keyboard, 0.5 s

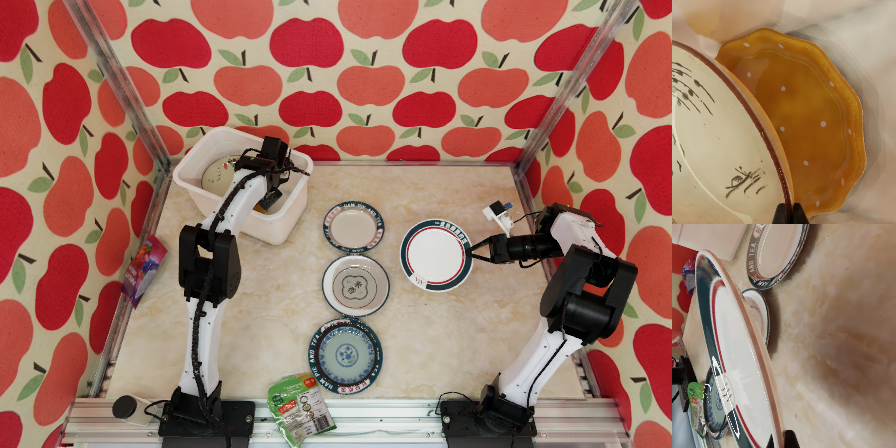R 339 815 439, -83 53 17, 55 76 35, 4. L -214 840 629, -35 84 41, 68 53 -50, 5. Camera 946, 1 84 54, 100 -1 0

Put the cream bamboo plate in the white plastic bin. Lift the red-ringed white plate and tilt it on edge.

R> a20 r14 w17 i15 q6 l1 x4 L> f24 w1 k1 q1 l1 x5
